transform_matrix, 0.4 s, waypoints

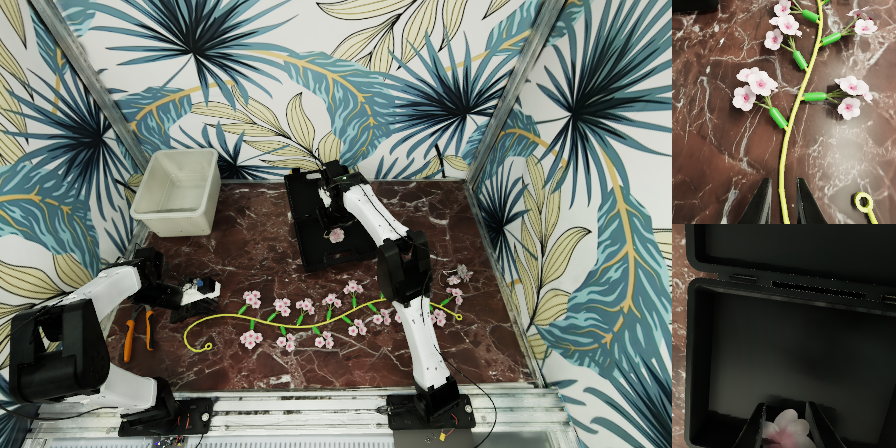R 485 -80 90, 23 18 -96, 36 -93 -9, 29. L 240 236 66, 6 -66 -75, -99 -11 1, 19. Camera -99 -74 880, 60 -2 -80, -2 -100 1
right matrix: 0.903 0.362 0.234 0.485 0.325 -0.928 0.181 -0.080 0.283 -0.088 -0.955 0.090; gripper: 0.029
left matrix: 0.084 -0.994 0.065 0.240 -0.741 -0.106 -0.664 0.236 0.667 0.007 -0.745 0.066; gripper: 0.019

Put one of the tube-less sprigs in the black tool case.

right matrix: 0.926 0.248 0.284 0.500 0.205 -0.963 0.174 -0.057 0.317 -0.103 -0.943 0.085; gripper: 0.024
left matrix: 0.084 -0.994 0.065 0.240 -0.741 -0.106 -0.663 0.236 0.667 0.007 -0.745 0.066; gripper: 0.020
